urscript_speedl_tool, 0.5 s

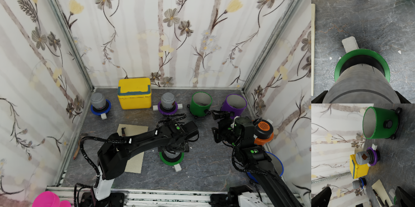R 268 673 438, -30 41 86, 16 91 -38, 98. L 74 798 359, 0 98 21, 100 0 -2, 99. Camera 920, -1 77 63, 100 1 0

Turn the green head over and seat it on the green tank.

speedl(in_tool([0.000, 0.000, 0.000, 0.00, 0.00, 0.00]), a=5) # right
rq_move(0) # right
speedl(in_tool([0.014, 0.004, -0.042, -0.06, 0.02, 0.00]), a=5) # left
rq_move(76) # left
